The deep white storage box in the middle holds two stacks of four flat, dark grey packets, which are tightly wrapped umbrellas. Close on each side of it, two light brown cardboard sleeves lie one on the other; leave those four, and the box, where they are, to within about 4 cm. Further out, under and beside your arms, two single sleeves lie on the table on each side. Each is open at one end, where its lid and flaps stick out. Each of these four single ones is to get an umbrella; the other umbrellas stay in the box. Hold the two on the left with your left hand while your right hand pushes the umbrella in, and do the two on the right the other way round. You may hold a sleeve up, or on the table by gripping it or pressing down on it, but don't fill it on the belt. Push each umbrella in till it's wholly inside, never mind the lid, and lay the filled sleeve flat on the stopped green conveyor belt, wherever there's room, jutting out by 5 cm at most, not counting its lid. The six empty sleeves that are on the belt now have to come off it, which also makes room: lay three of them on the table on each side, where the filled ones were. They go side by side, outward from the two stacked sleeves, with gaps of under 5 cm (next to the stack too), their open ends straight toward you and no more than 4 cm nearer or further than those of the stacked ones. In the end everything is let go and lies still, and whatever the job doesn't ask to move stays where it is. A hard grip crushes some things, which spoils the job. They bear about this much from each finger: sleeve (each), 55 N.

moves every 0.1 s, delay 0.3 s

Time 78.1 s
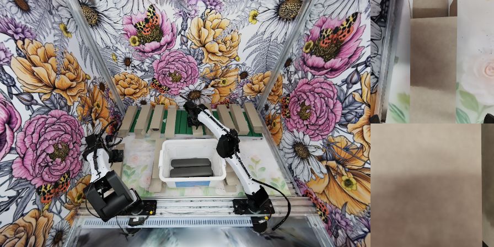C548 R519696422509589544599488506070 L392689353481590539598513517094

R499501498
hold
hold
hold
R501506503
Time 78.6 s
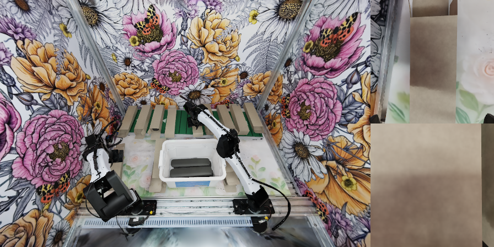C548 R519696422509589544599487506070 L392689353482590539598513517094

R501512507500500501500
R502518510
R502521511
R502520510
R501517508
R499512504
R497506502
